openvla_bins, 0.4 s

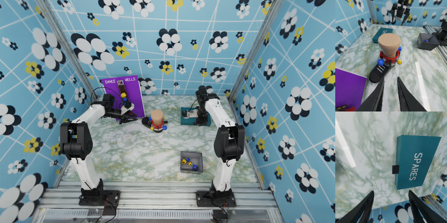R 203 54 910, 2 47 88, 6 -88 47, 70. L -202 38 886, 87 21 44, 13 76 -63, 27. Camera 880, 0 -63 -78

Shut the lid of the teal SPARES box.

done
